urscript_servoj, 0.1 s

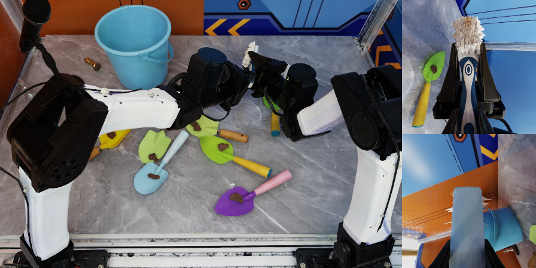R joints 15 118 48 67 -15 109, 488 -133 147, 87 50 -3, -20 28 -94, 32. L joints -45 115 75 21 5 -85, 403 -119 169, 61 -72 -35, 18 -30 94, 22. Camera -116 4 720, 55 -1 -84, -1 -100 0
servoj([0.2540, 2.0537, 0.8334, 1.1742, -0.2654, 1.9075]) # right
rq_move(166) # right
servoj([-0.7846, 2.0118, 1.3004, 0.3598, 0.0848, -1.4917]) # left
rq_move(195) # left

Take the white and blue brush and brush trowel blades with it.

servoj([0.2517, 2.0488, 0.8306, 1.1738, -0.2696, 1.9110]) # right
rq_move(255) # right
servoj([-0.7833, 2.0098, 1.3039, 0.3540, 0.0684, -1.4836]) # left
rq_move(129) # left
